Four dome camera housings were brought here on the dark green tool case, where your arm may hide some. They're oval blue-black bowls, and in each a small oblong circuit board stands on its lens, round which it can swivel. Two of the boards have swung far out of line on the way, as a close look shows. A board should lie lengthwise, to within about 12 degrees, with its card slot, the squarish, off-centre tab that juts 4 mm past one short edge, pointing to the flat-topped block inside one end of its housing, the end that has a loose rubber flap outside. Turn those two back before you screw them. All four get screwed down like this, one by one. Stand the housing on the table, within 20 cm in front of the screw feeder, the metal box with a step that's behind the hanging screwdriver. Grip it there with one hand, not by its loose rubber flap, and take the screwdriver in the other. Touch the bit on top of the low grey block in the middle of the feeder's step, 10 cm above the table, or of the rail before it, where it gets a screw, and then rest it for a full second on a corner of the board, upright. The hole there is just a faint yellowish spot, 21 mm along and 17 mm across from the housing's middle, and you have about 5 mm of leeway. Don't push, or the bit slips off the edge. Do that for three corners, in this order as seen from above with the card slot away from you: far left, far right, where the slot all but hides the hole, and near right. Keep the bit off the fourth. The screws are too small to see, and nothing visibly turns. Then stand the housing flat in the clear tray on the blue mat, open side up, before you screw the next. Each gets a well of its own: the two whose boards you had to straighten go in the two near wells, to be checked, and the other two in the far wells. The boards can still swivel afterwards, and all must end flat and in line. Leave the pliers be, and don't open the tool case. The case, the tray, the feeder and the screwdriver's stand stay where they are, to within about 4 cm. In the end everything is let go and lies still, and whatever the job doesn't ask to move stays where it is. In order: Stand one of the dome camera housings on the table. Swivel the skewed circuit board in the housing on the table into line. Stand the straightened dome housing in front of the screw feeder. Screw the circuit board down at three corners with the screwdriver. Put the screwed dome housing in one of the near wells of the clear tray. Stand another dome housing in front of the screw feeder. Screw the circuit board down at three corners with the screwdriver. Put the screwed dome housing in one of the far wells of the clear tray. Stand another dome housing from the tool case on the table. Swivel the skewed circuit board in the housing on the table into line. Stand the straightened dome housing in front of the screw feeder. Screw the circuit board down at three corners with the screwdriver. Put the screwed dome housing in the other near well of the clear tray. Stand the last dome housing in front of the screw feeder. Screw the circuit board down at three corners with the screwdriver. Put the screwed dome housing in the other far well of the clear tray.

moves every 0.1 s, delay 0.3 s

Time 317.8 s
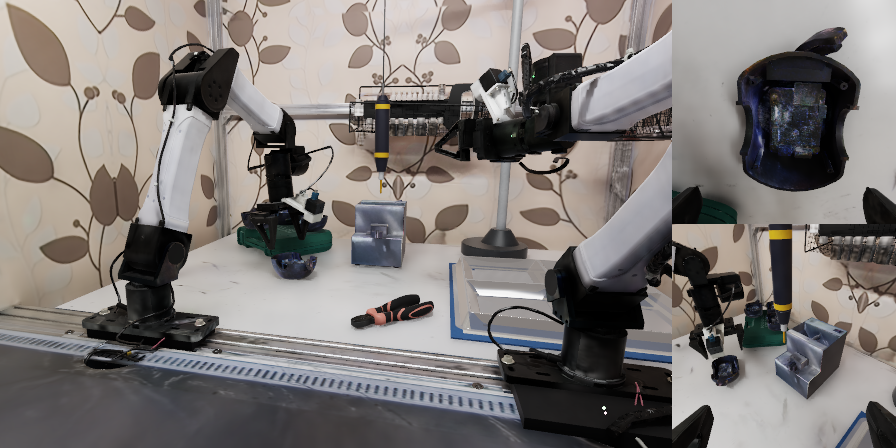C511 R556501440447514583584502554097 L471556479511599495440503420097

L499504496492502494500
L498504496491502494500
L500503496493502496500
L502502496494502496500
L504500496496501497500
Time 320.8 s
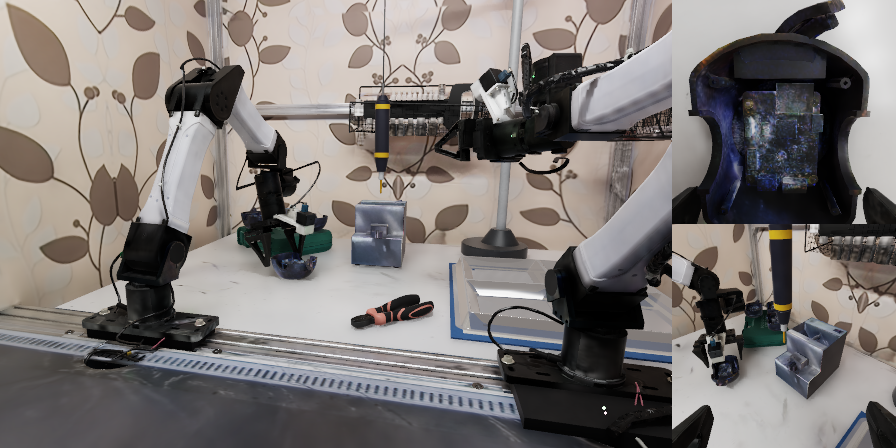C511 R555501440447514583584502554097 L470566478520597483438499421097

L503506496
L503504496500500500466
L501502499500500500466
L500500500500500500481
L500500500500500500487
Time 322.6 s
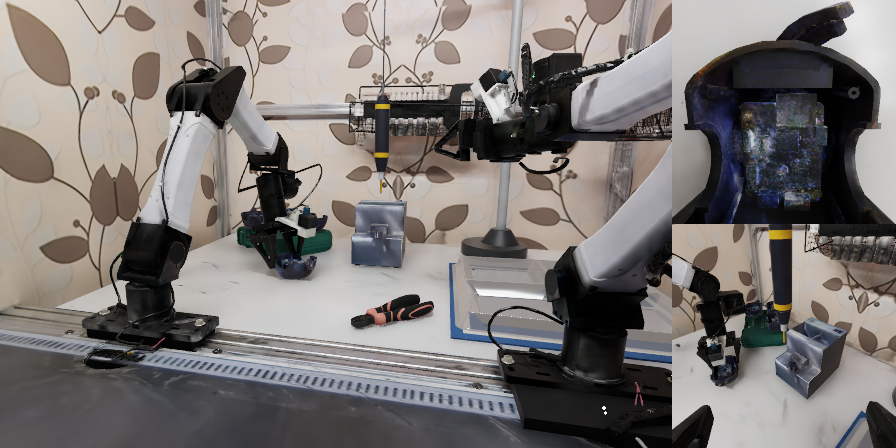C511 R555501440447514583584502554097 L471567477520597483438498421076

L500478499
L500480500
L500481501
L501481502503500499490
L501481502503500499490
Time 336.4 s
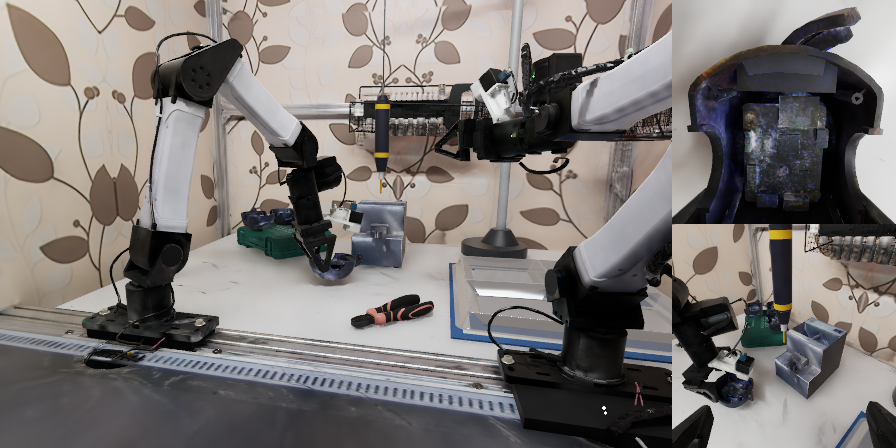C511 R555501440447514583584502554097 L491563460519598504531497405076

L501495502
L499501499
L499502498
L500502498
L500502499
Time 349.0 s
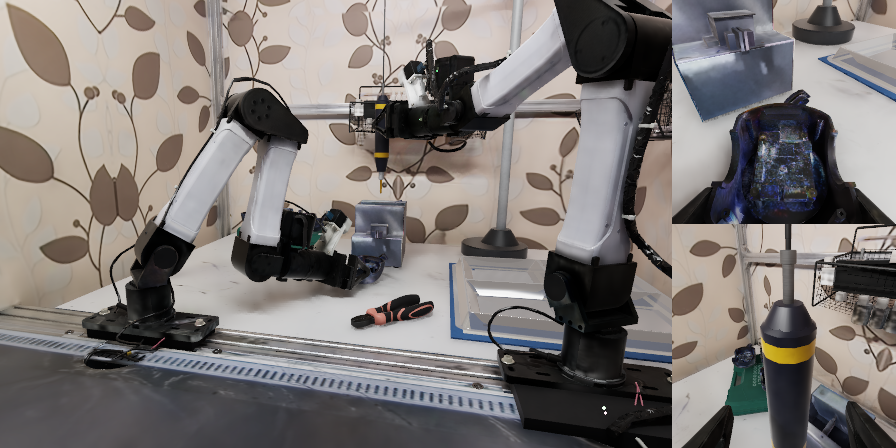C511 R529489478449503586586501551071 L510565462568527568571501429076

R495498511 L499502499
R497499508 L499502500
R497498507
R497498507 L500502499
R496498508
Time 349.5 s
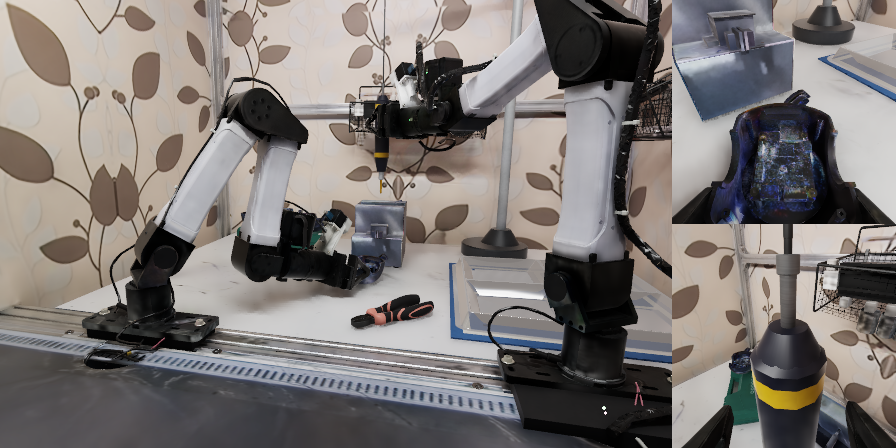C511 R525489484450503586586501550071 L510565462568527568571501429076

R496499509
R497500507
R499499504
hold
hold
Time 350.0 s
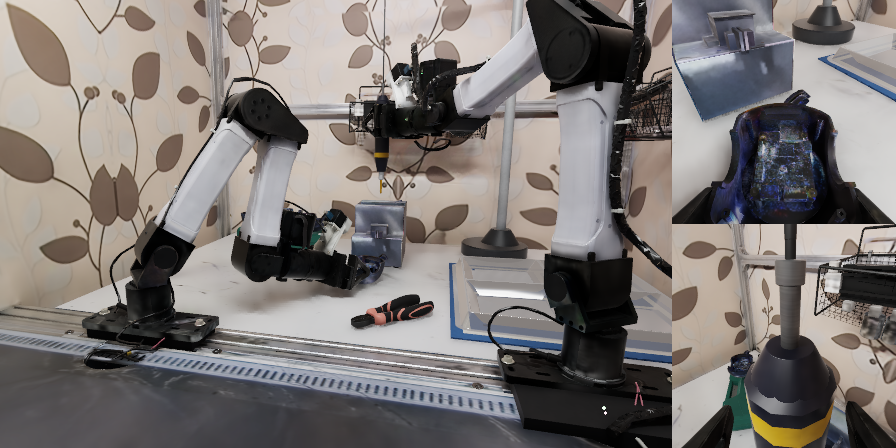C511 R523488487450502586586501550071 L510565462568527568571501429076

hold
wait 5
R500500500500500500460
R500499500500500500460
R500499500500500500467
R500499500500500500487
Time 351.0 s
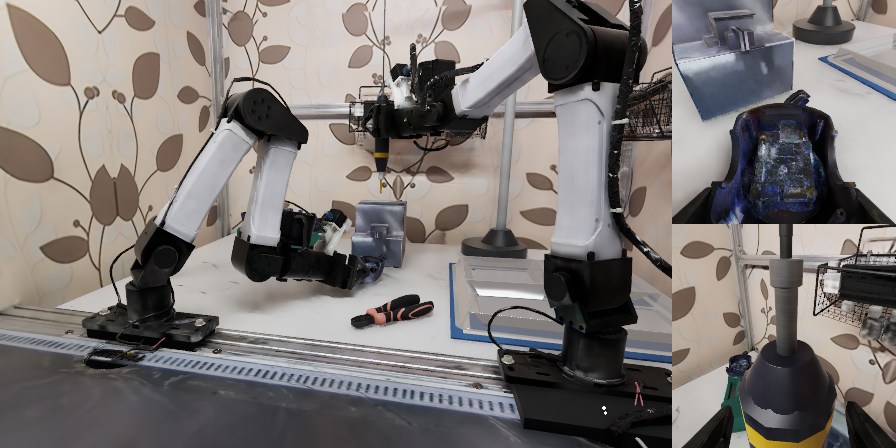C511 R523489487450502587587501550061 L510565462568527568571501429076

R500499500500500500488
R500500500500500500488
R500499500500500500488
hold
hold
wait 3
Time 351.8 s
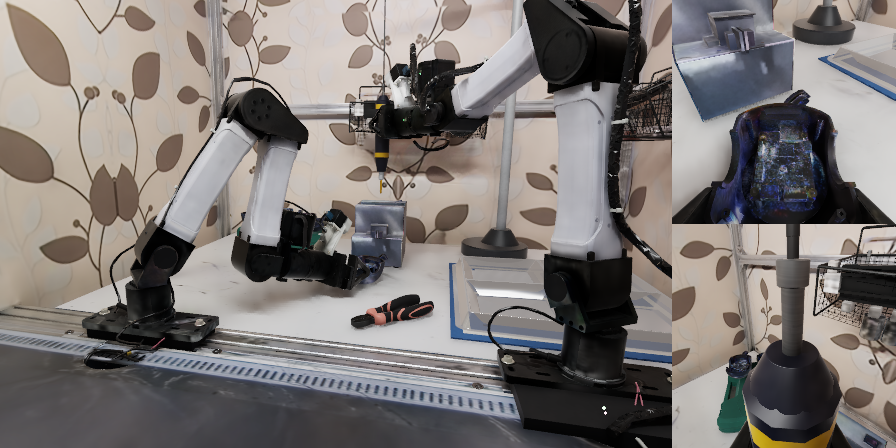C511 R523488487450502587587501550031 L510565462568527568571501429076

hold
R501508508
R501517516
R502526523
R504531525
R505529522
R506522518
R506514512
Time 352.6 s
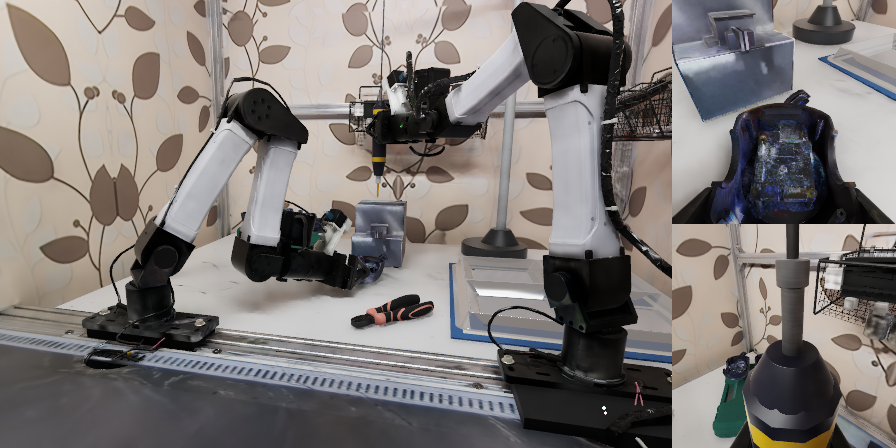C511 R522492492450502587587500550031 L510565462568527568571501429076

R505511509
R504510509
R504511509
R505513509
R505514508
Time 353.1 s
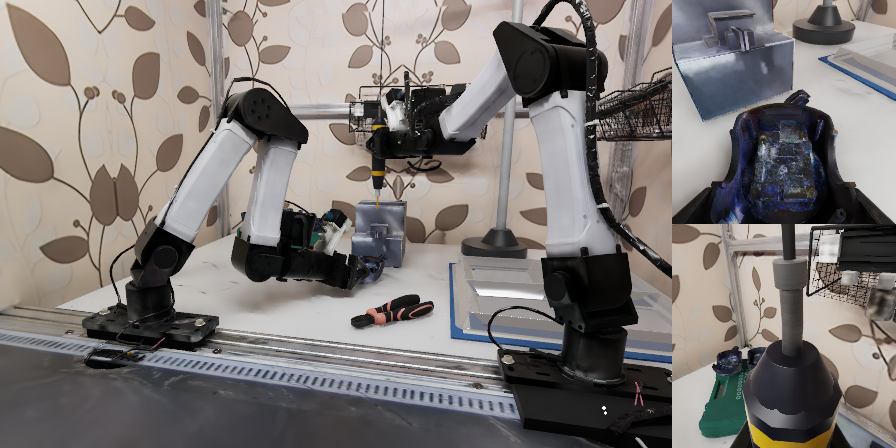C511 R523499497451502587587501549031 L510565462568527568571501429076

R505514508
R505513508
R505512506
R505510504
R505509503
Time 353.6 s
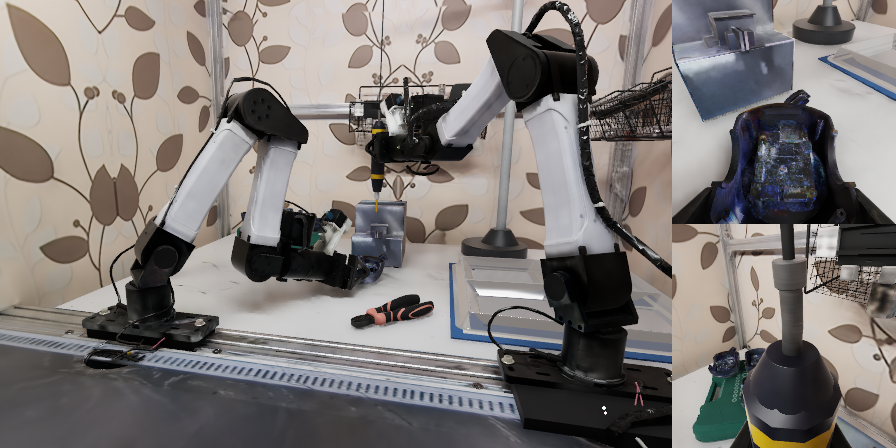C511 R522501500451501587587500549031 L510565462568527568571501429076

R505508503
R505508503
R505508502
R504508502
R502507501
R500506500
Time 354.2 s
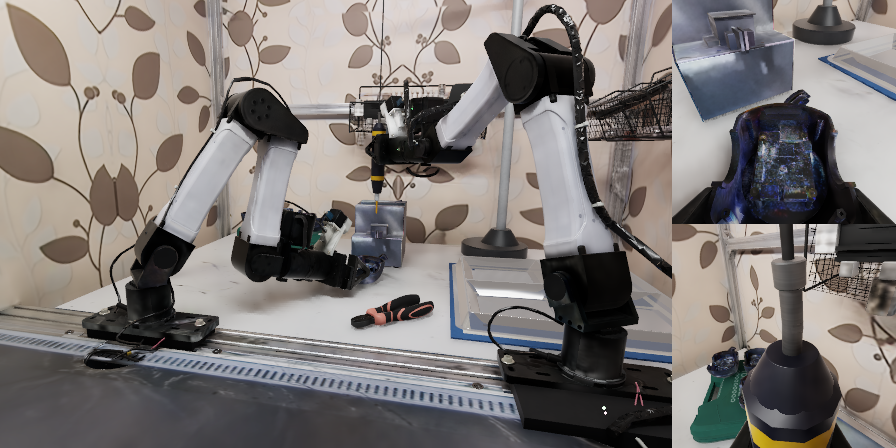C511 R523502501450501587587500550031 L510565462568527568571501429076

R500505499
R500503499
R501503499
R501503499
R501503499
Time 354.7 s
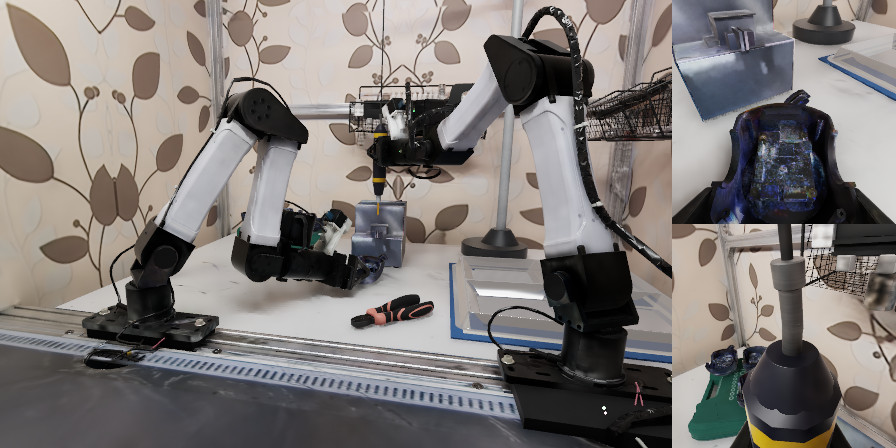C511 R524503502450502587587501550031 L510565462568527568571501429076

R501503499
R500503499
hold
hold
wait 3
R500506500
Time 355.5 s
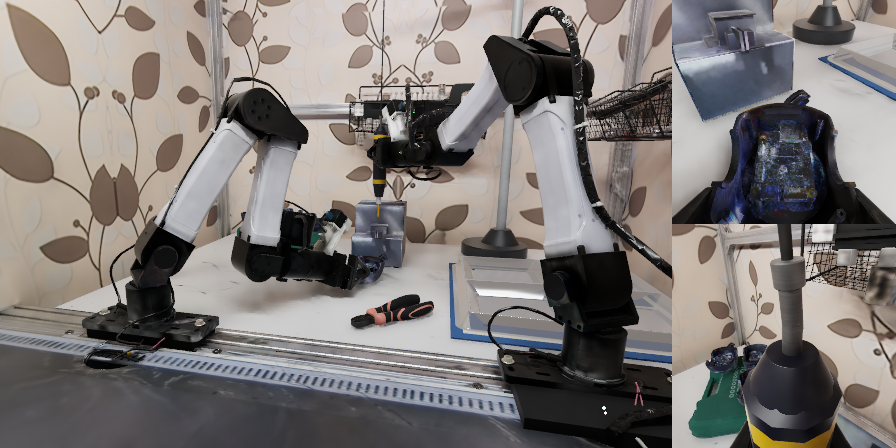C511 R524504502450502586587501550031 L510565462568527568571501429076

R500513500
R500522500499500500490
R500529501498500499490
R500530502496500499490
R500529502496500499490
R500530501494500498490
R500534501492500498490
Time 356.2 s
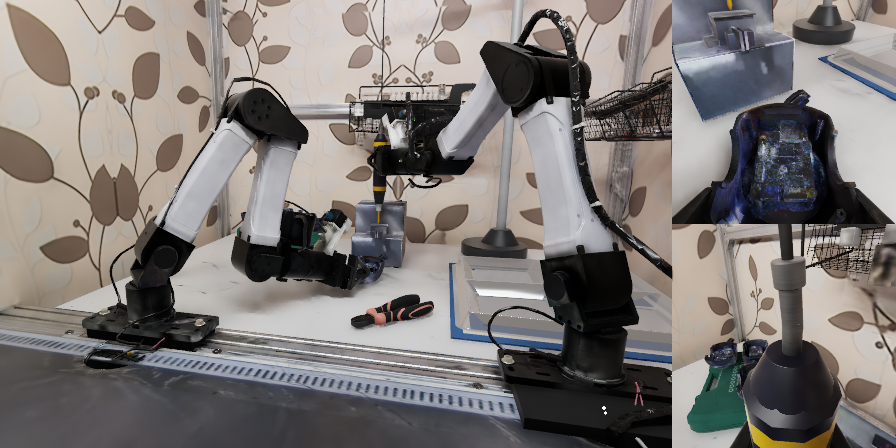C511 R524509501450502587587501550031 L510565462568527568571501429076

R500529502492500497490
R500525502492500497490
R499512502493500498490
R499499501494500498490
R495492491495500499490
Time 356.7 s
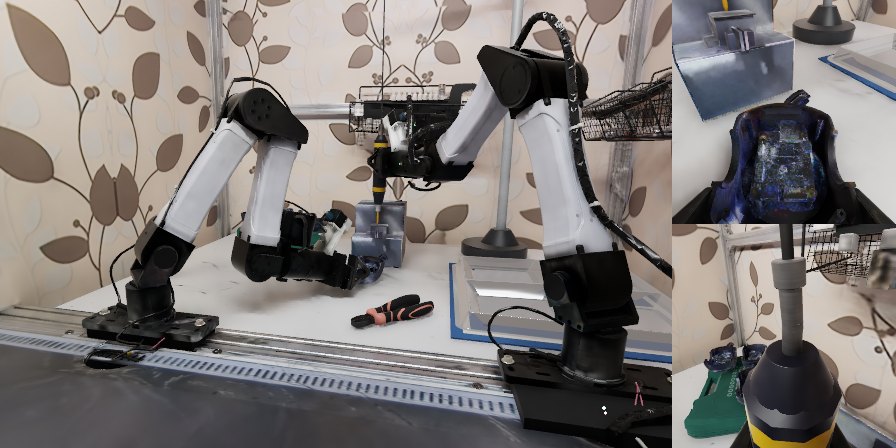C511 R524509501450498587587500550031 L510565462568527568571501429076

R490484479496500499490
R487491467
R482496459
R480501459501500501490
R484507466503501501490
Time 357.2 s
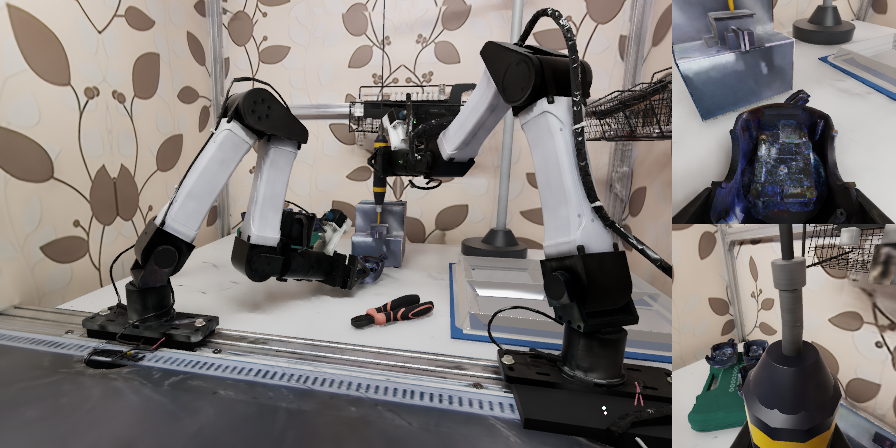C511 R524509499450502587587501550031 L510565462568527568571501429076

R489508474504502502490
R493505480505502502490
R494500484505502502490
R494496486506502503490
R494493490505501502490
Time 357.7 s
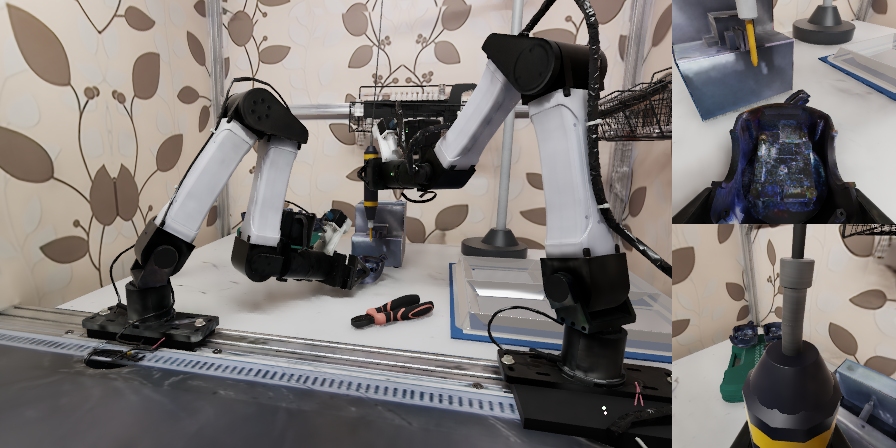C511 R517517485449506586586501551031 L510565462568527568571501429076

R495494492504501502490
R496496494503501502490
R495500494503501501490
R494502494
R494505495
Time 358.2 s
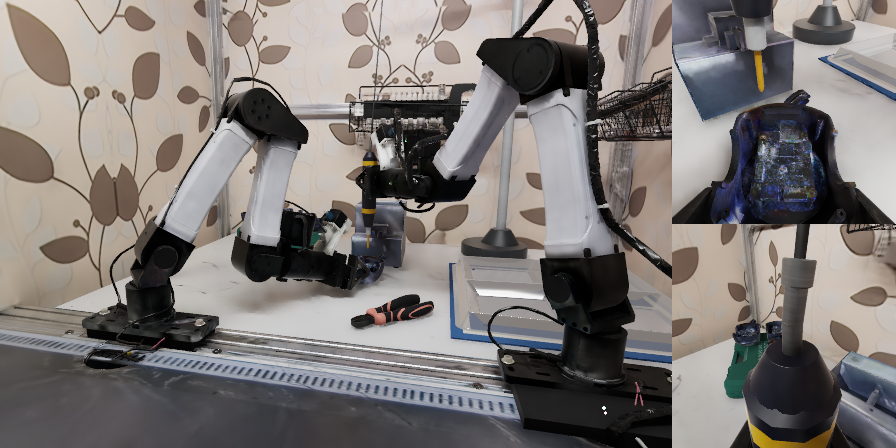C511 R516519481450502587587501550031 L510565462568527568571501429076

R494507495
R494508496
R494506497
R495503498
R495502498
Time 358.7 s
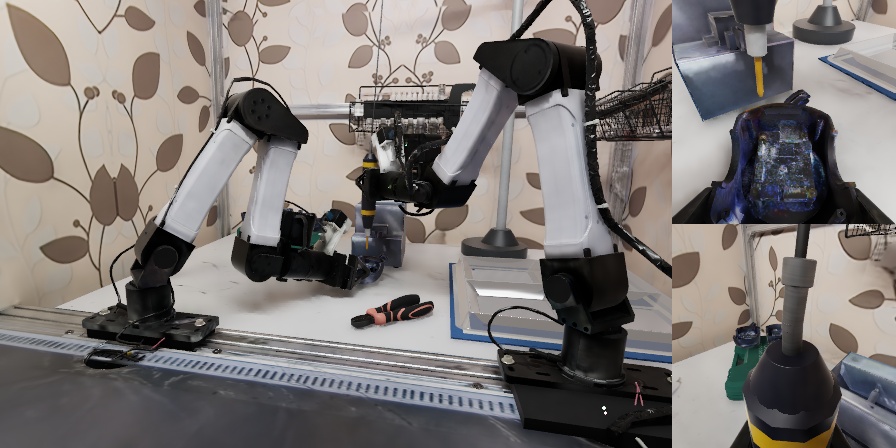C511 R516519479451500587587500549031 L510565462568527568571501429076

R495502498
R496503498
R497503499
R499502500
hold
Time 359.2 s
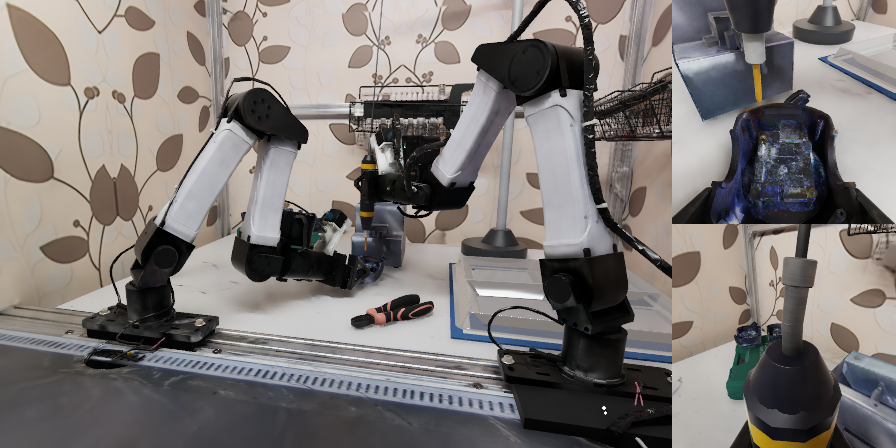C511 R515520479451499587587500549031 L510565462568527568571501429076

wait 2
R498503499
R497506498
R496508497
R497509497
R498508497
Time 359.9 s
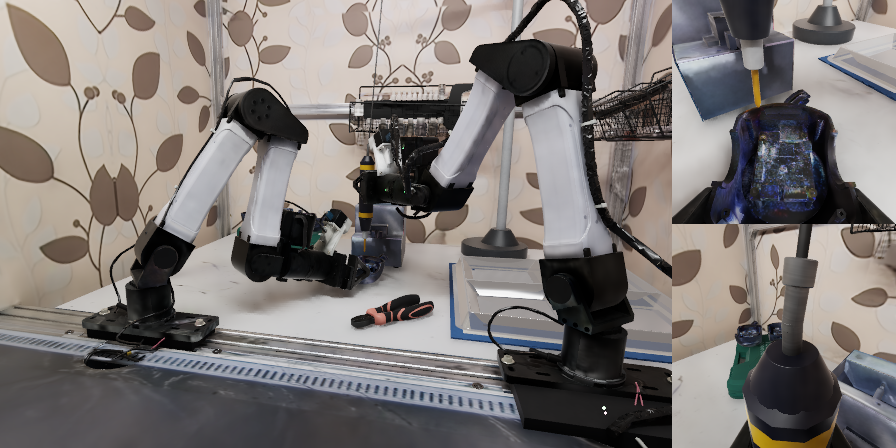C511 R514521478451500587587500549031 L510565462568527568571501429076

R499506498
R499503499
hold
hold
hold
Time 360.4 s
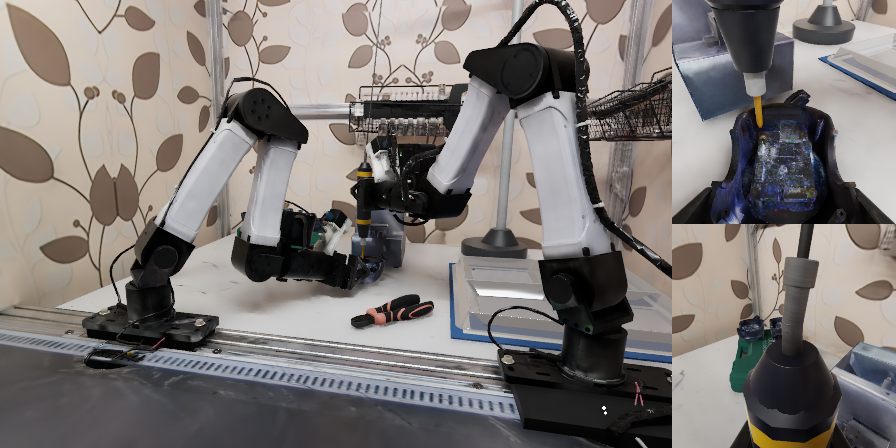C511 R513524477451501587587500549031 L510565462568527568571501429076

hold
hold
hold
hold
R500506500498499499490
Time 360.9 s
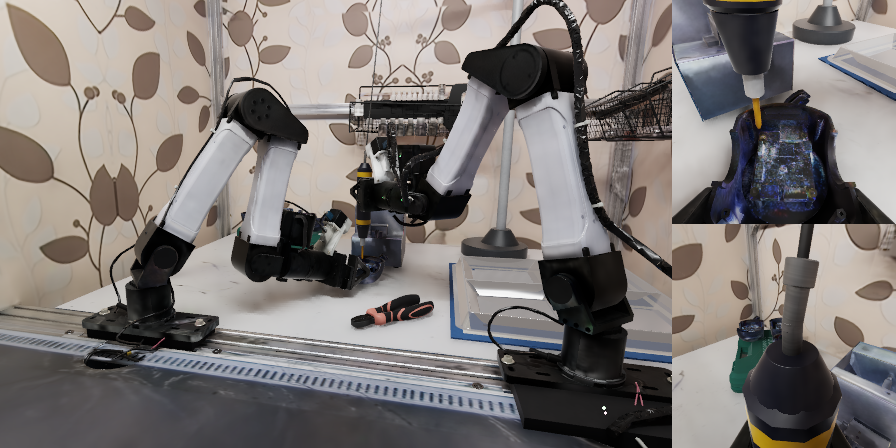C511 R513524477451500587587500549031 L510565462568527568571501429076

R500512500495499498490
R500513500495500498490
R501514500494500497490
R501514500494500497490
R501514500494500498490
R501512500495500498490
R501512500495500498490
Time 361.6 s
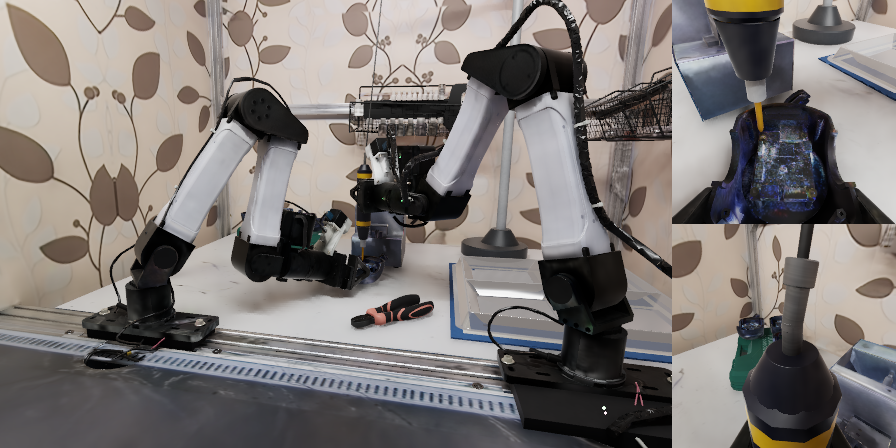C511 R513526477451501587587500549031 L510565462568527568571501429076

R501513500494500498490
R501514500494500497490
R501513500494500498490
R501512500495500498490
R501513500494500498490
R501515500494500497490
R501513500495500498490
R501512500495500498490
R501511500495500498490
R501510500496500498490
R502490502499500500490
R503471504503500502490
R507454514
R512438525502500501490
R518429537502499502490
R524431544501499501490
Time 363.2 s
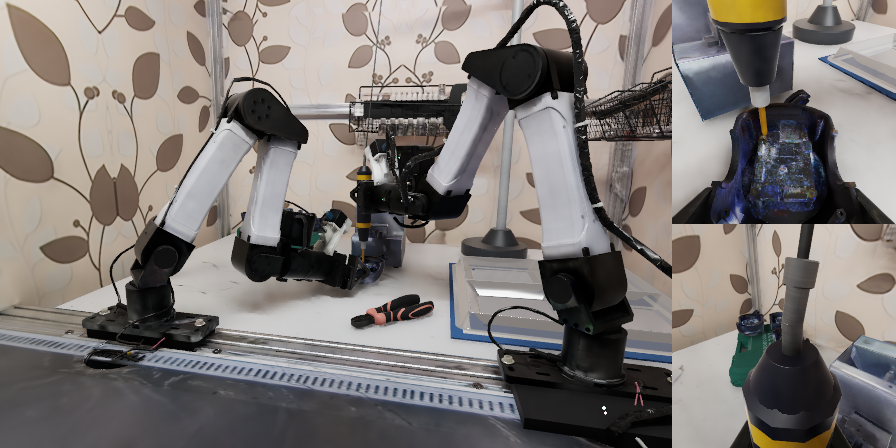C511 R513526478451503587587500549031 L510565462568527568571501429076

R524454544
R521477541
R514496531497497499490
R509517523494497499490
R507525516494498499490
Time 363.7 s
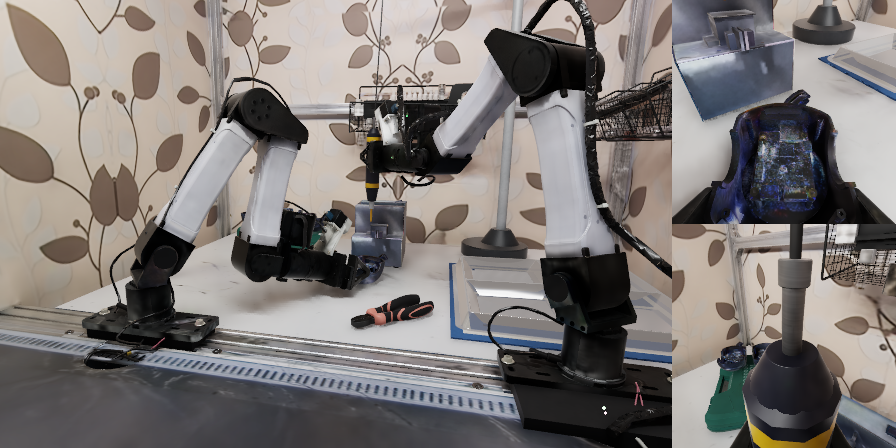C511 R520504493452499588588500548031 L510565462568527568571501429076

R505525510495498499490
R505524507496499500490
R505524505495499499490
R505530504493500499490
R506532503491500498490
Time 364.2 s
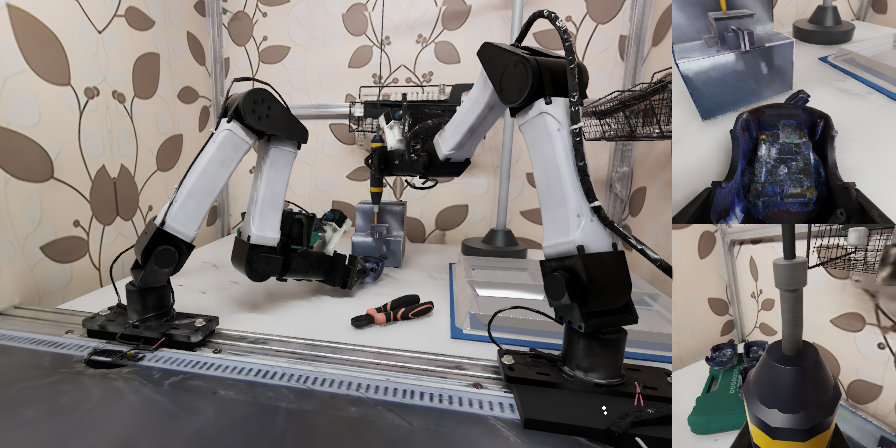C511 R522509500451501587587500549031 L510565462568527568571501429076

R506533503490500498490
R506527503490500498490
R506520503491500498490
R506507501492500498490
R505494499494500499490
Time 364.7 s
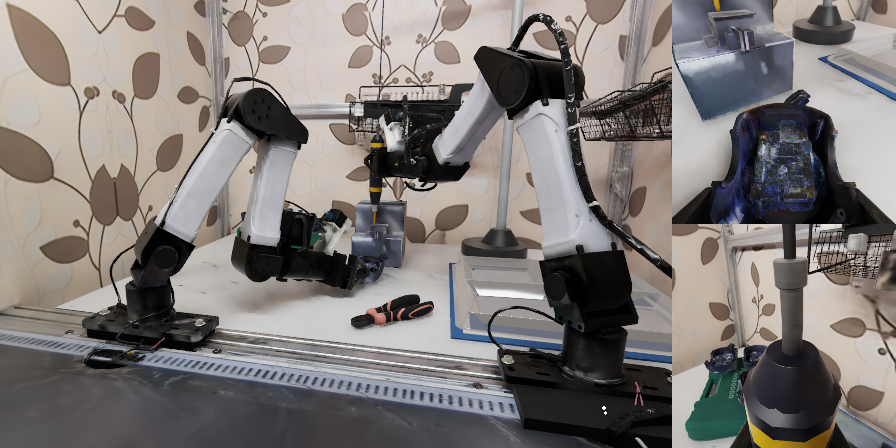C511 R522509501450498587587499550031 L510565462568527568571501429076

R503489486494500499490
R501485471496500499490
R503485474
R499491469
R497497467
R498504460
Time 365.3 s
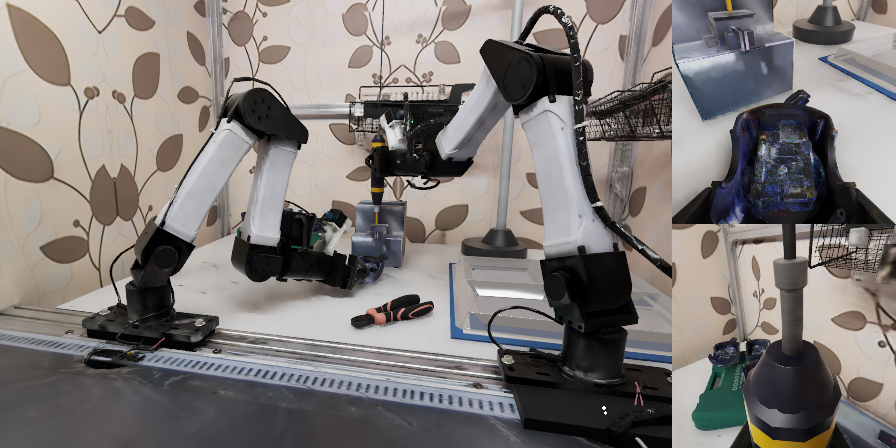C511 R522509497450502587587500550031 L510565462568527568571501429076

R497505460504501502490
R498502465506501503490
R500500471507502504490
R501494479507502504490
R502491485507502504490
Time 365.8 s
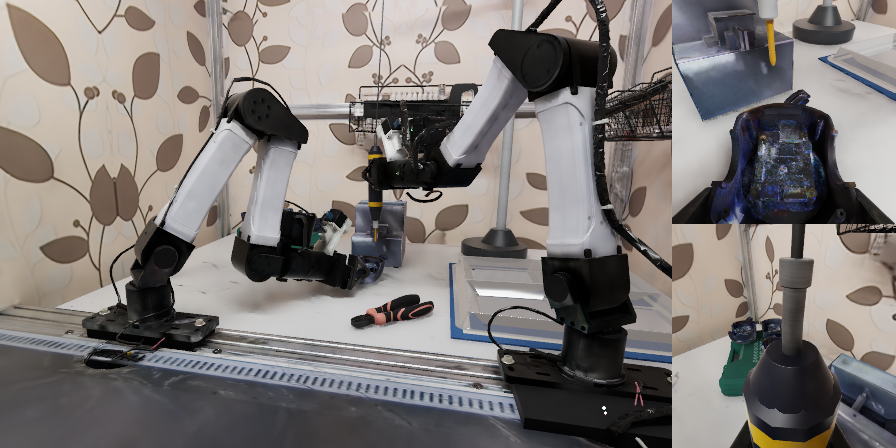C511 R520516484449507586586501551031 L510565462568527568571501429076

R502488488507502504490
R502490490506502504490
R502493491505501503490
R501494493504501503490
R502494495504501502490
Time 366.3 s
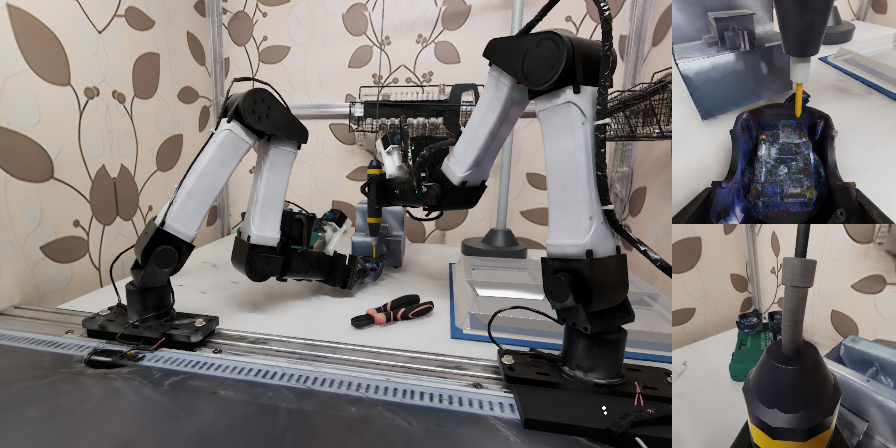C511 R519523474450505586586500550031 L510565462568527568571501429076

R501497497503501502490
R501500498
R500503498
R500504498
R500502499
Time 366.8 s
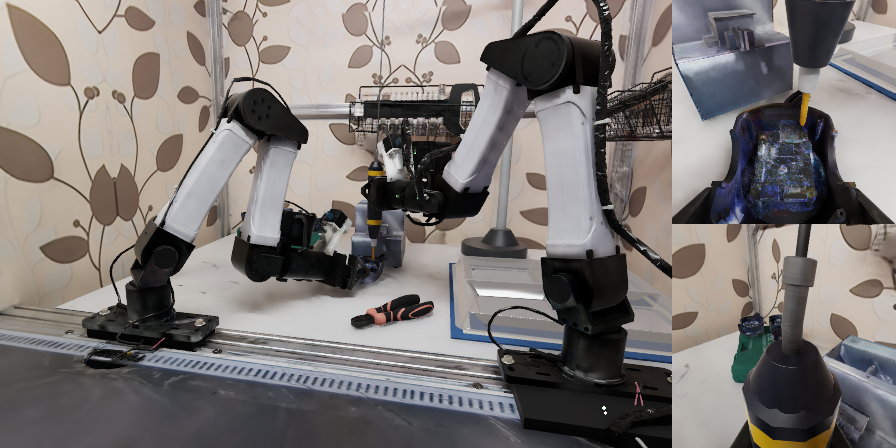C511 R519524472450501587587500550031 L510565462568527568571501429076

hold
R501498500
R501498500
R501498500
R501498500
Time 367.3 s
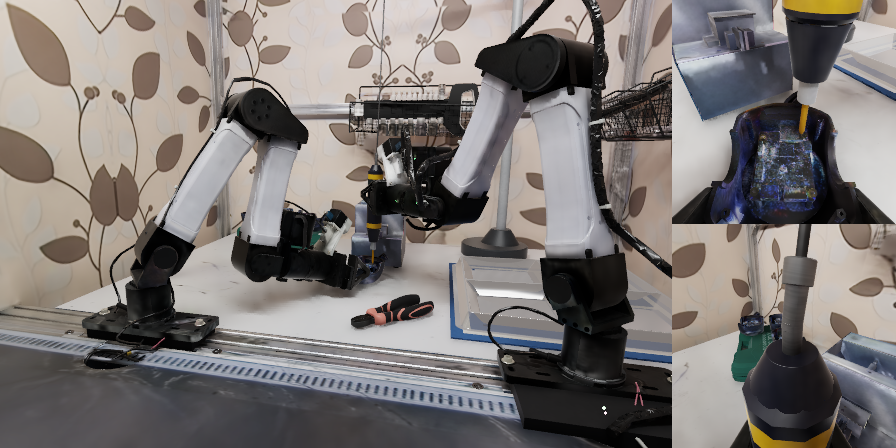C511 R519525471450500587587500550031 L510565462568527568571501429076

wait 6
R500503500498500500490
R500507500497500499490
R500508500496500498490
R500510500495500498490
R500510500495500498490
R500510500495500498490
R500509500496500498490
R500510500495500498490
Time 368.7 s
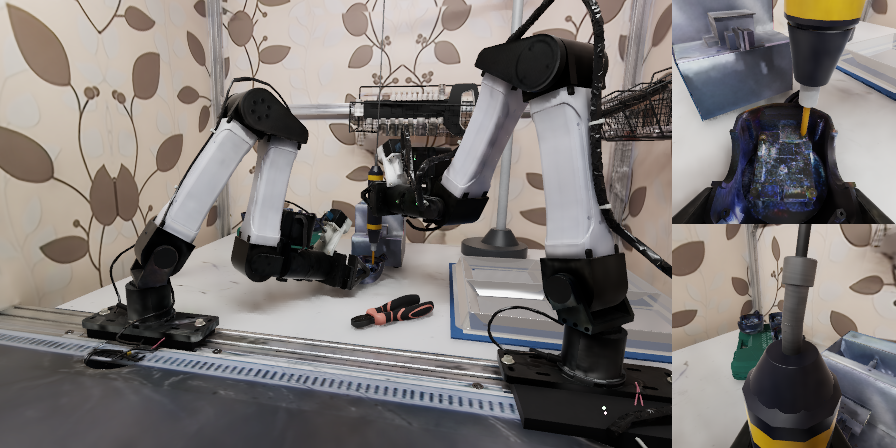C511 R519526471450501587587500550031 L510565462568527568571501429076

R500511500495500498490
R500512500494500497490
R500511500495500498490
R500510500495500498490
R500511500495500498490
R500512500494500497490
R500511500495500498490
R500510500495500498490
R500509500496500498490
R500508500496500498490
R501489503499500500490
R501471506502500501490
R504455521
R506440535502500501490
R509437549501499501490
R511444555499499500490
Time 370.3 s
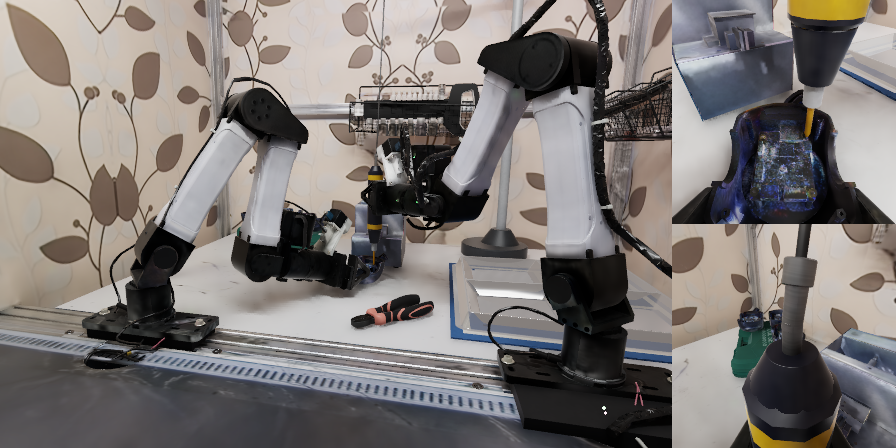C511 R518525472450503587587500550031 L510565462568527568571501429076

R510467552497498499490
R506492549495497498490
R504513540493497498490
R502529530492497498490
R502533522493497498490
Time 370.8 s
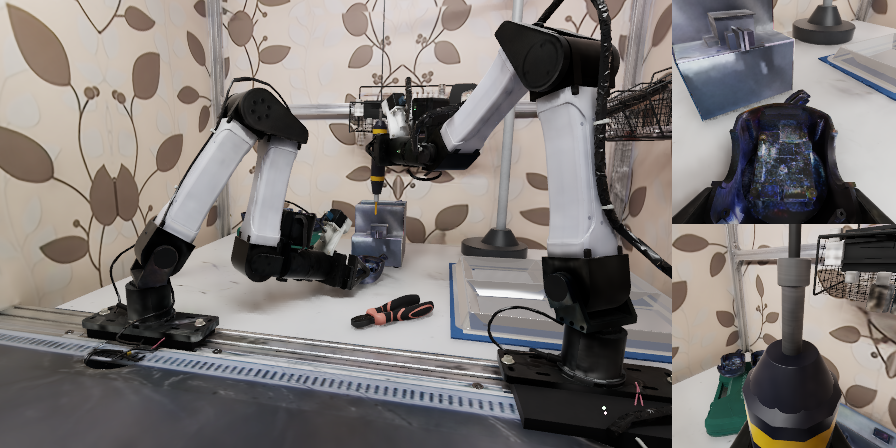C511 R522500491453496588588499547031 L510565462568527568571501429076

R501533513494498499490
R501531509495498499490
R501526505495499499490
R502531504493499498490
R502532504492499498490
